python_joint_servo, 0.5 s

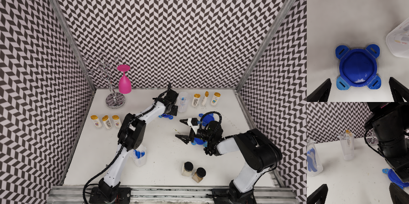R joints 20 102 28 66 -51 -6, 313 -56 129, 34 94 -9, 94 -34 0, 93. L joints -35 135 115 -41 -12 -20, 491 6 59, 50 -10 -86, -20 -98 -1, 93. Camera -112 75 887, 63 2 -78, 1 -100 -2
right.servo_j([0.341, 1.775, 0.483, 1.155, -0.882, -0.109])
right.gripper.move(0.093)
left.servo_j([-0.616, 2.360, 2.005, -0.707, -0.217, -0.356])
left.gripper.move(0.093)

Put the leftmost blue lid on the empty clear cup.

right.servo_j([0.341, 1.775, 0.485, 1.155, -0.882, -0.109])
right.gripper.move(0.094)
left.servo_j([-0.605, 2.429, 1.962, -0.570, -0.216, -0.355])
left.gripper.move(0.094)
